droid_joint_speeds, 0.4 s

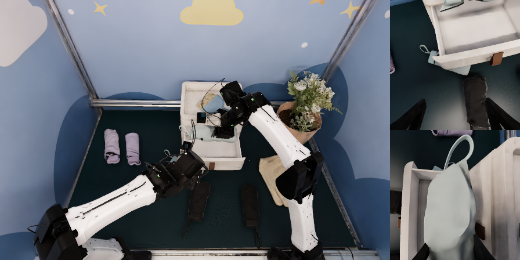R joints 29 125 133 -73 -17 -60, 417 -19 235, 22 46 -86, 97 -2 24, 45. L joints -50 76 61 -42 -23 -29, 263 91 187, 62 -13 -77, -24 -97 -3, 79. Camera -116 64 885, 64 -1 -77, 0 -100 1

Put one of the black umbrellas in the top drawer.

[-0.01, -0.01, -0.03, 0.02, 0.00, -0.01, 1.00, -0.33, 0.12, -0.15, -0.02, -0.04, -0.39, 0.12]
